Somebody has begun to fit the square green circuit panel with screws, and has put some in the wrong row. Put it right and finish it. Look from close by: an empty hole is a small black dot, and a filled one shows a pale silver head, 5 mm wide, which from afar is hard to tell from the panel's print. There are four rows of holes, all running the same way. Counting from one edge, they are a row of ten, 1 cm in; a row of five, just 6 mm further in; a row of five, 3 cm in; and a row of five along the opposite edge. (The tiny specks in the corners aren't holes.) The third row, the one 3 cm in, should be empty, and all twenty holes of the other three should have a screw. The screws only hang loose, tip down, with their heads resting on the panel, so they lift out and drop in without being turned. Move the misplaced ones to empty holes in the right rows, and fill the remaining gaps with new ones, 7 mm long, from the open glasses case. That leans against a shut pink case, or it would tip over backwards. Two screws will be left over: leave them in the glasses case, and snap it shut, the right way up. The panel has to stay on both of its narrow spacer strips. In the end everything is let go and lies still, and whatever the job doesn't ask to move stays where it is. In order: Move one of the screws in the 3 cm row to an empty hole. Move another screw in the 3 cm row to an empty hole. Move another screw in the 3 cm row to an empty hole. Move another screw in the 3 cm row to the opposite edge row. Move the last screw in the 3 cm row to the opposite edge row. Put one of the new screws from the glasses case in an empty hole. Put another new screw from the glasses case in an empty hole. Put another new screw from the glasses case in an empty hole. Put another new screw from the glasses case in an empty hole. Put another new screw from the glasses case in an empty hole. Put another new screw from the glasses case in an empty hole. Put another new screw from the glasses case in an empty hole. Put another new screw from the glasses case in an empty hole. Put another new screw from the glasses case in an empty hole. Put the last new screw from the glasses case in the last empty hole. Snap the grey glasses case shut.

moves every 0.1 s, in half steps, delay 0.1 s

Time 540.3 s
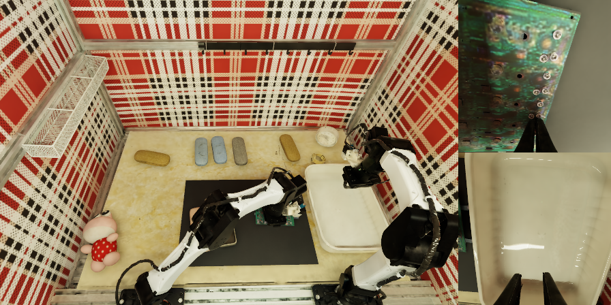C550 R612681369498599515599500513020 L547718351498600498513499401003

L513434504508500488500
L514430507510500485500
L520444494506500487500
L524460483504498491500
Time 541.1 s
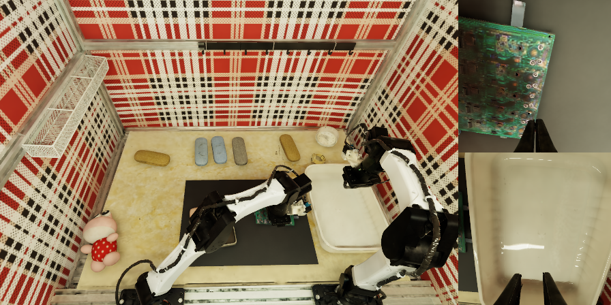C550 R612681369498599515599500513020 L550710349503600502515502401003

L485498504492468507500
L475518501489470513500
L478528500489478513500
L486530502491484509500
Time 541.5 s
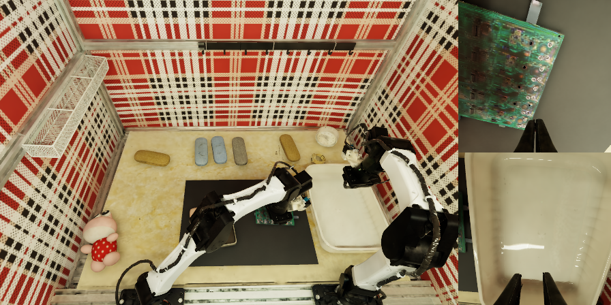C550 R612681369498599515599500513020 L549709349502600501527501404003

L490528502495490506500
L493522501496492505500
L493520501496494505500
L495518502496494505500
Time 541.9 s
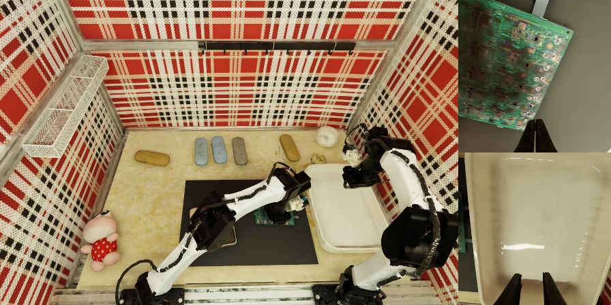C550 R612681369498599515599500513020 L548710350501600501528501404003

L495518502496494505500
L496516500496494505500
L496516500496494505500
L496514500496494503500
L497506501
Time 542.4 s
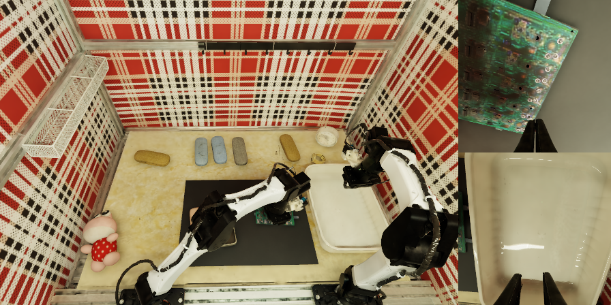C550 R612681369498599515599500513020 L548712350499600500530500404003

hold
hold
hold
hold
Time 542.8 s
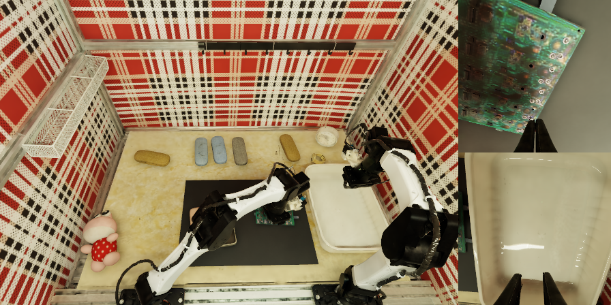C550 R612681369498599515599500513020 L548712350499600500531500405003

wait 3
L500508500
L497514501
L496518503
L496524503
L497522505
L499520506
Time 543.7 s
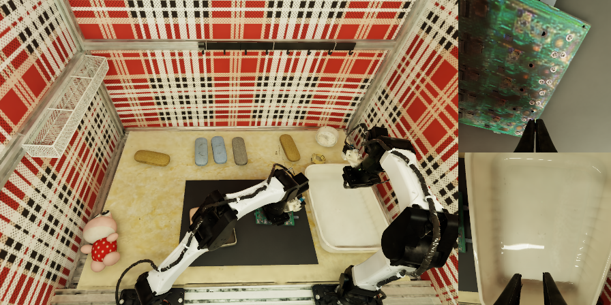C550 R612681369498599515599500513020 L547714350498600499532500405003

L500516504
L501514503
L502510501
L500510500
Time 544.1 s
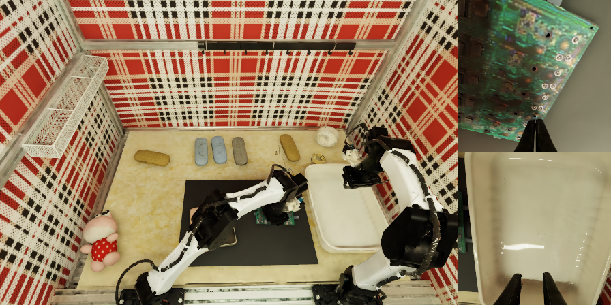C550 R612681369498599515599500513020 L547715351499600499532500405003

L500508500
L500508500
L500506500
L500504500
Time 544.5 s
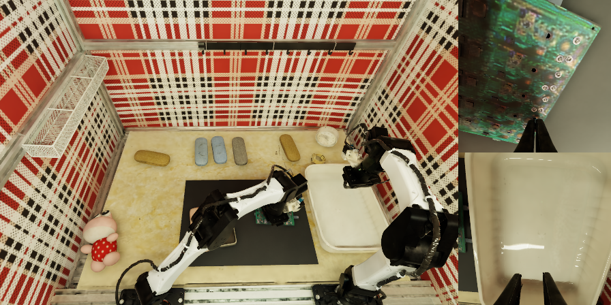C550 R612681369498599515599500513020 L547716351499600499532500405003

hold
hold
hold
hold
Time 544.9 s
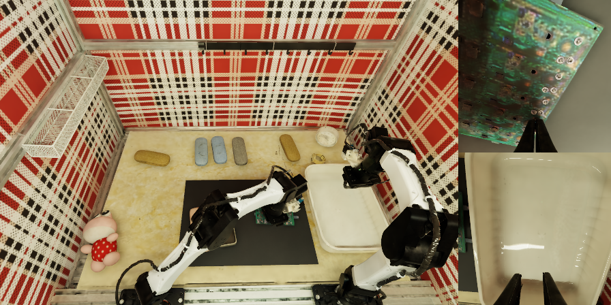C550 R612681369498599515599500513020 L547717351499600499532500405003

L502502501500508500500
L501508503500516500500
L501508503500514500500
L501508503500510500500
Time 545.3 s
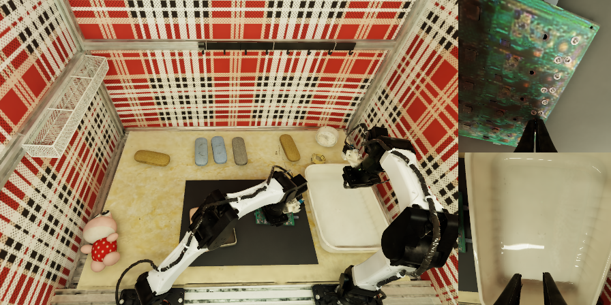C550 R612681369498599515599500513020 L547717351499600500528500404003

L500508500
L500508500
L500508500
L500508500
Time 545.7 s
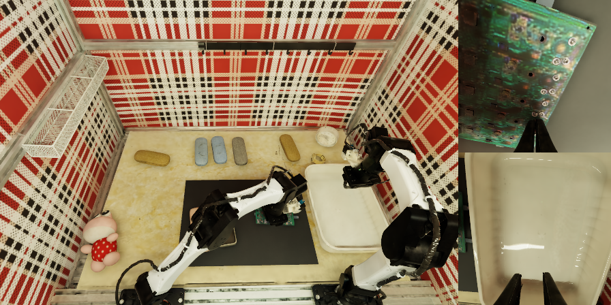C550 R612681369498599515599500513020 L547717351499600500525500403003

L500506500
hold
hold
hold
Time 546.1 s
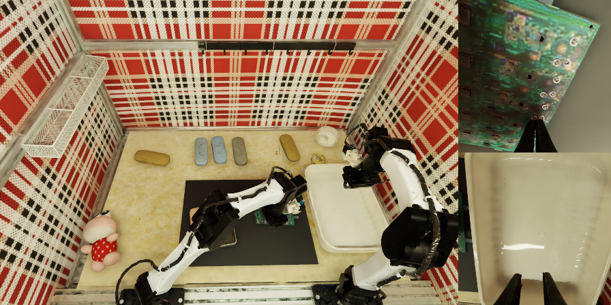C550 R612681369498599515599500513020 L547718351499600499525500403003

L500498500500500500514
L500498500500500500506
hold
hold
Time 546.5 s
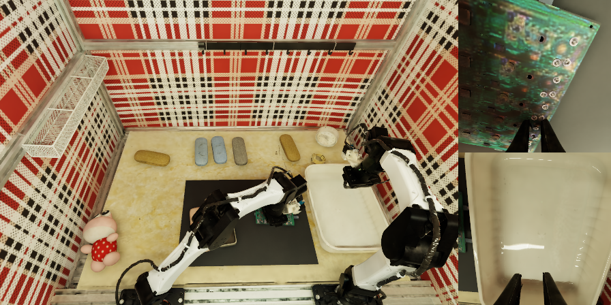C550 R612681369498599515599500513020 L547718351499600499525500403011

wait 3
L504478502502500496500
L507458503506500492500
L509452504506500492500
L508446506507500490500
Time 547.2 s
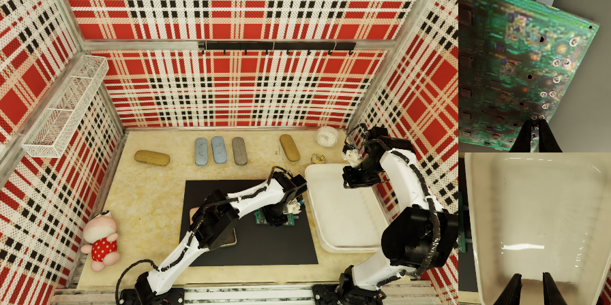C550 R612681369498599515599500513020 L547718351499600500525500403009

L504434502507484490495
L498428499507468490495
L491426496507456490500
L486432491507448490500
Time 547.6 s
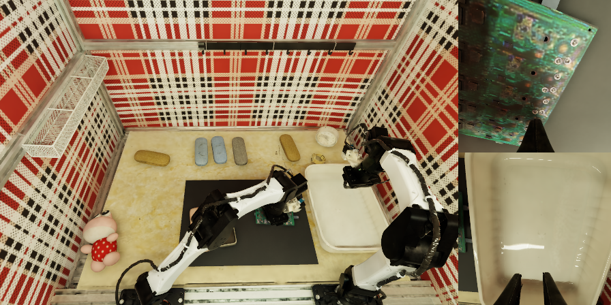C550 R612681369498599515599500513020 L547715351500600500531500405000

L481450489504444491500
L480468490503442493500
L488484497506442492500
L492490503507446490500
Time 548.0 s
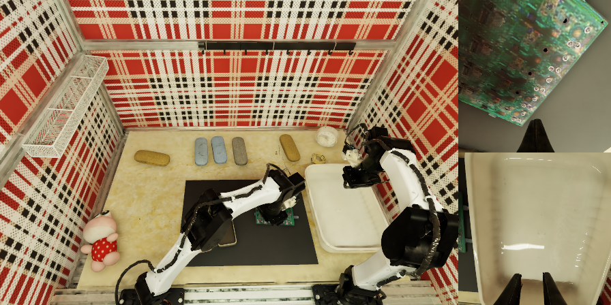C550 R612681369498599515599500513020 L543713348499600500555500416000

L498486508507454490500
L505482513510466489500
L508478515510474489500
L507482512509482491500
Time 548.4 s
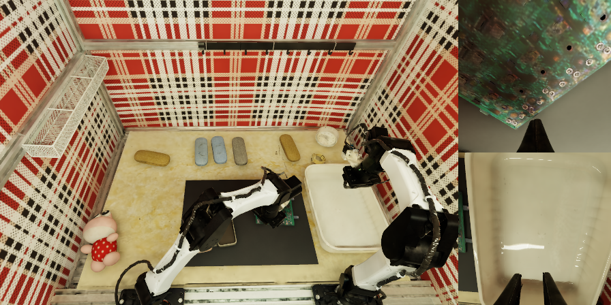C550 R612681369498599515599500513020 L543716348500600500567500426000

L506484512509484491500
L503488512508486493500
L501486512508488493500
L504480511508490493500
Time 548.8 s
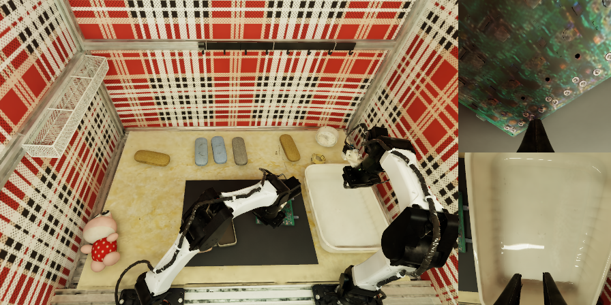C550 R612681369498599515599500513020 L543717349501600501571500430000

L502478510507492495500
L502476510507494495500
L502476510507494495500
L501476507507494495500
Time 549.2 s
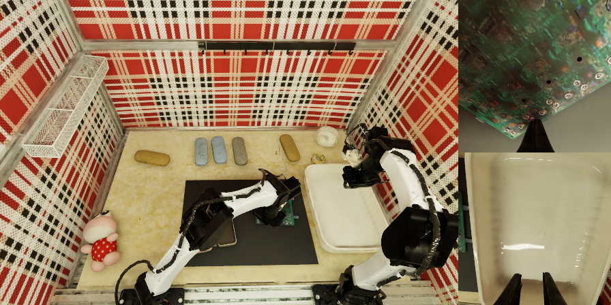C550 R612681369498599515599500513020 L543718349501600501572500431000

L501476507507496495500
L502478505506496496500
L502484505
L501494503
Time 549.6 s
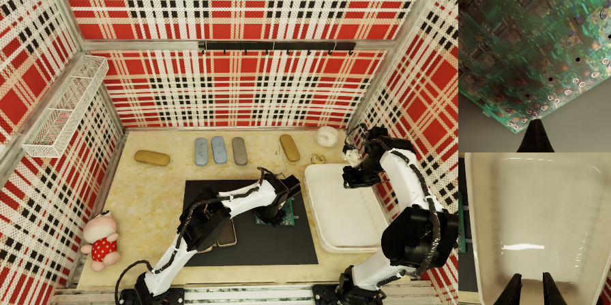C550 R612681369498599515599500513020 L543715350504600504574500433000

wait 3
L502508501
L503512504
L504518506501502498500
L505522509
L499526506
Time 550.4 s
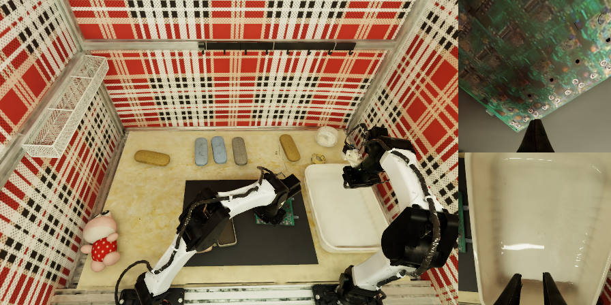C550 R612681369498599515599500513020 L543715350504600505574500433000

L495528502496502503500
L495526497496502505500
L495522497
L495522496496502505500
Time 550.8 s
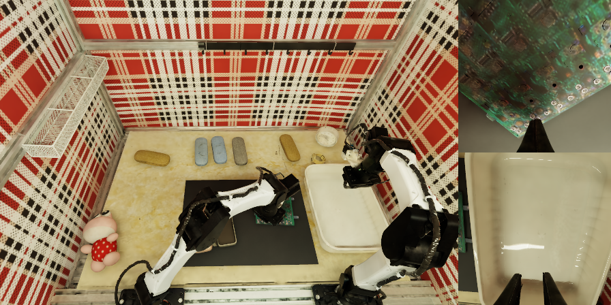C550 R612681369498599515599500513020 L543716351505600505575500434000

L497522496
L497522496
L497522496
L497522496
L499520497
L499516497
L500508500
hold
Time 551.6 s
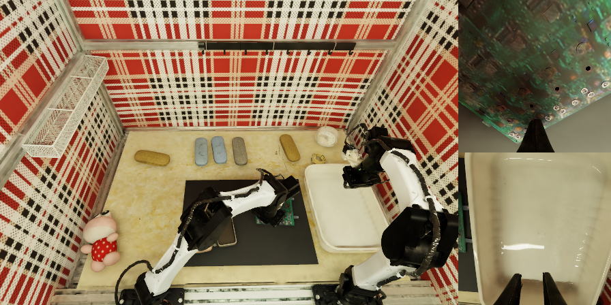C550 R612681369498599515599500513020 L543718351503600504575500433000

hold
hold
L505482503503500495500
L509462504507500490500
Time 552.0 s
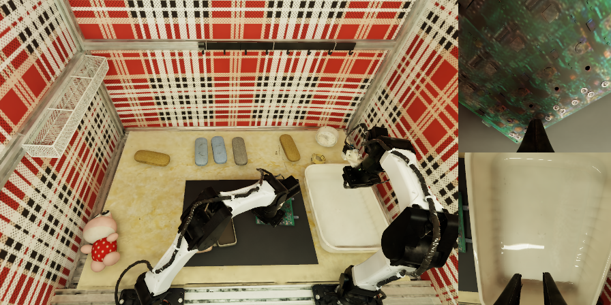C550 R612681369498599515599500513020 L543718351503600504574501433000

L508454506507500490500
L508448506508500488500
L507448503508500488500
L507448503508500488500
L505452503507500490500
L504458502506500492500
L502460501503500493500
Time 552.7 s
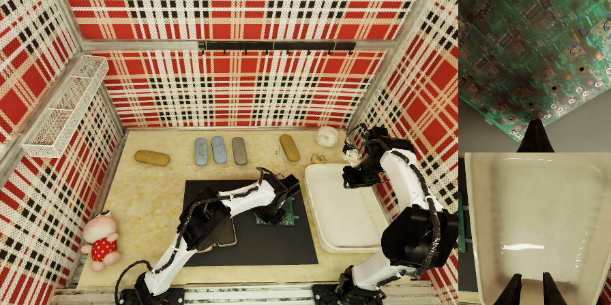C550 R612681369498599515599500513020 L544716351505600505574500433000

L502464501503500493500
L500476500
L499492497
L497506496
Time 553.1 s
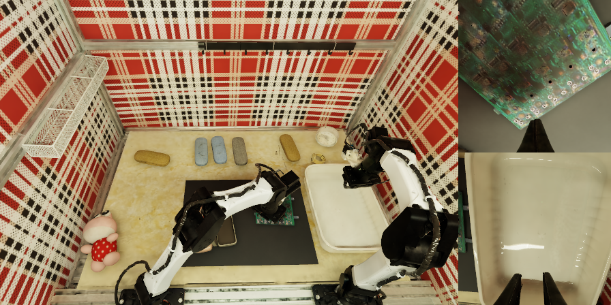C550 R612681369498599515599500513020 L544711352509599508574499433000

L497510496
L499508497
L501506498
L501506498
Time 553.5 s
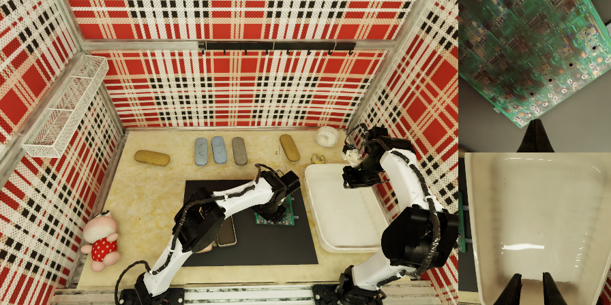C550 R612681369498599515599500513020 L544711352508599508574499433000

L500506500
L500506500
L500506500
L500506500
L500506500
L500506500
L500506500
L500504500
L500504500
L500504500
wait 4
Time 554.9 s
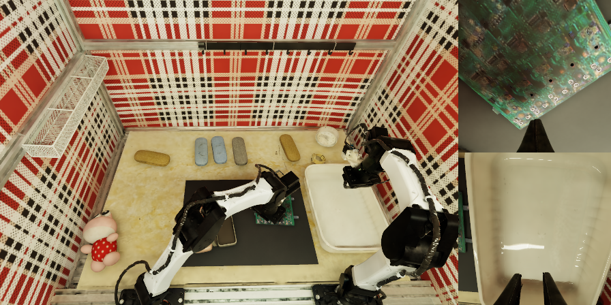C550 R612681369498599515599500513020 L544712352508599507574499433000

hold
L489456499502508501500
L475416497503516499500
L442392492503526499500
L409378485504534497500
L394392480504536495500
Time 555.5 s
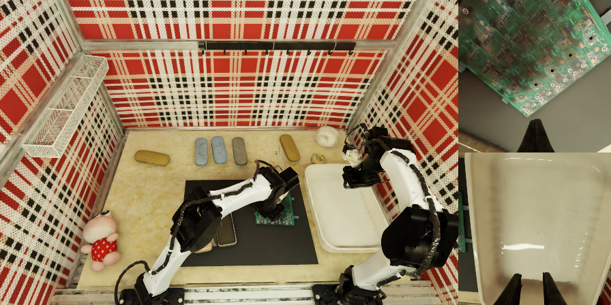C550 R612681369498599515599500513020 L540705352508599507569499428000

L394420475504538495500
L404452474501538498500
L437476478500530500500
L441482480501528498500
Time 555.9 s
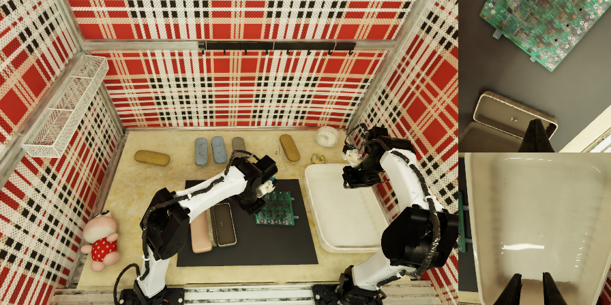C550 R612681369498599515599500513020 L522693350510599506556499417000

L433482479502530496500
L416478477503532493500
L440472486506524492500
L444476486507526490500
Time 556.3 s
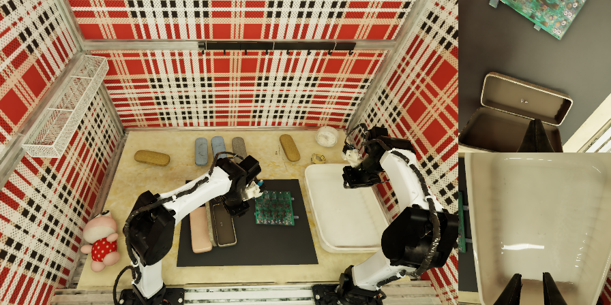C550 R612681369498599515599500513020 L511693347509600503548498412000

L441484485506530492500
L428494479503532493500
L446488487505524494500
L460488487505526494500
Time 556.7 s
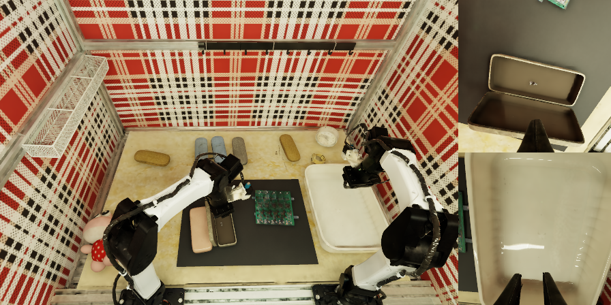C550 R612681369498599515599500513020 L500692346511599503538498408000

L468494484503526493500
L465500481503526495500
L465498485503522493500
L474494490506520492500
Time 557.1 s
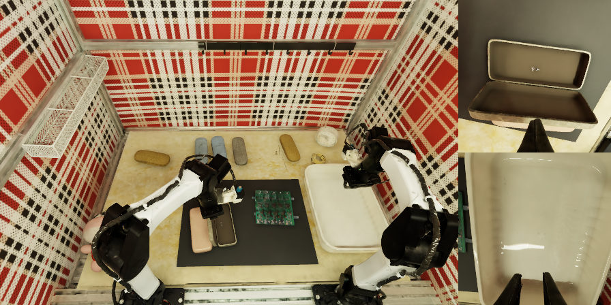C550 R612681369498599515599500513020 L493693345512599501527498404000

L483494489506516492500
L489496490505514494500
L493500492503512493500
L493504492503508493500
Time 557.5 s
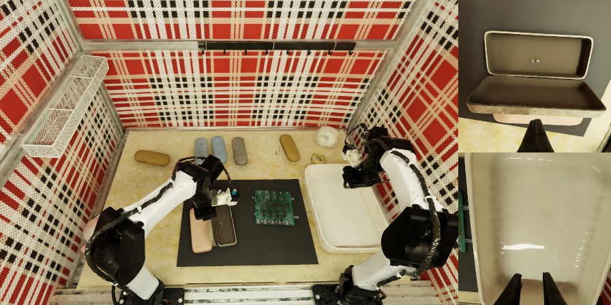C550 R612681369498599515599500513020 L490694344513599501521498402000

L491506491503508493500
L495500491503506493500
L501494494505504494500
L503490495505504494500
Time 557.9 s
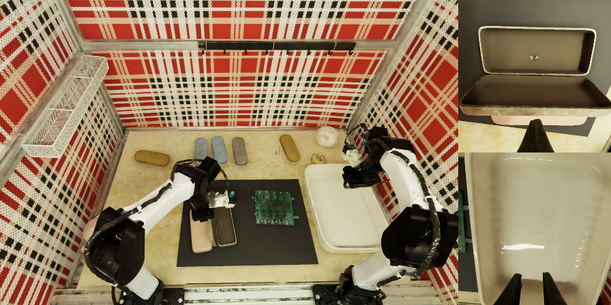C550 R612681369498599515599500513020 L488696344513599500519498402000

L503490495503502493500
L502490492503502495500
L502490492503502495500
L501492494
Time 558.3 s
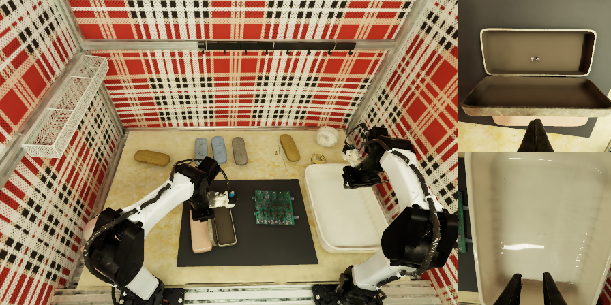C550 R612681369498599515599500513020 L489696344514599501518499402000

L502496496
hold
hold
hold
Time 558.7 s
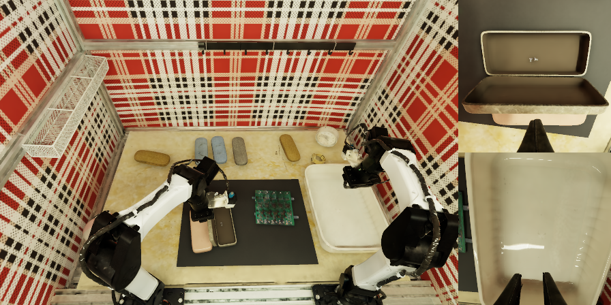C550 R612681369498599515599500513020 L489695343516599502518499402000

hold
L498508499
L499514502
L499518502
L500518504
L501520507
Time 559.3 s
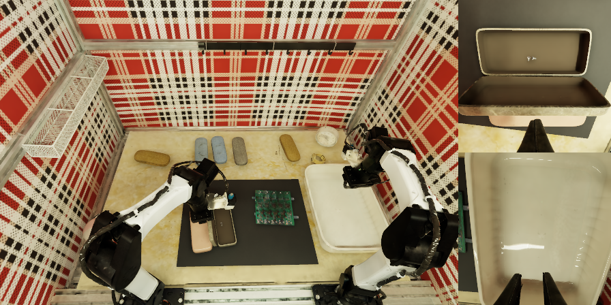C550 R612681369498599515599500513020 L488697343516599501518498402000

L501520507
L503514508
L504510506
L502508505
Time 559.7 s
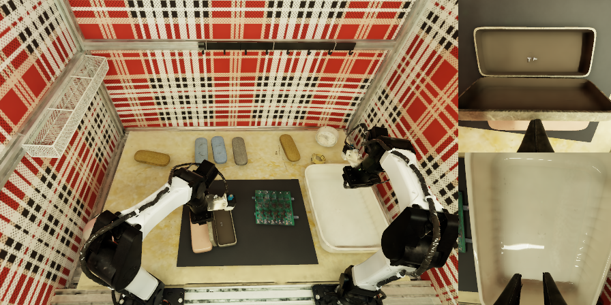C550 R612681369498599515599500513020 L488698343516599502518499402000

L501508503
L501508503
L501508503
L501508503
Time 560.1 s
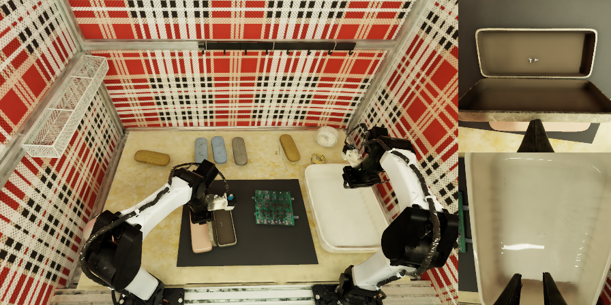C550 R612681369498599515599500513020 L489699343516599502518499402000

L501506503
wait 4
L508502502
L513500504
L522498506
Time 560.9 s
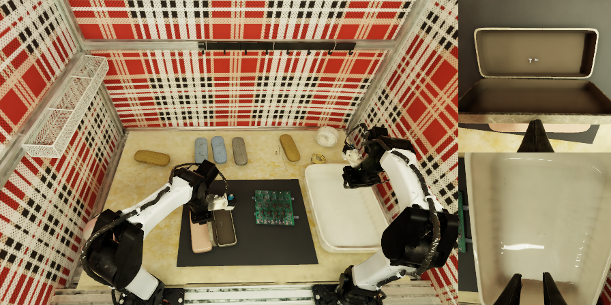C550 R612681369498599515599500513020 L489699344516599501518499402000

L527496509
L533496509
L535498510
L533500509
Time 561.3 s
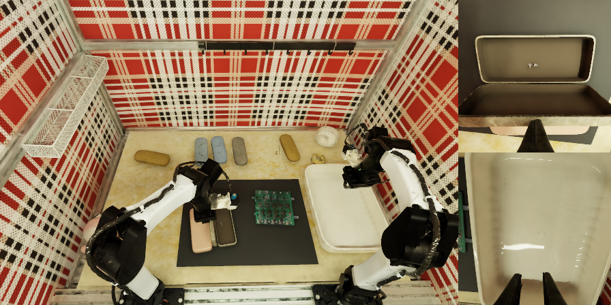C550 R612681369498599515599500513020 L492698344515599501517498401000

L533502509
L533506509
L529508509
L523508507
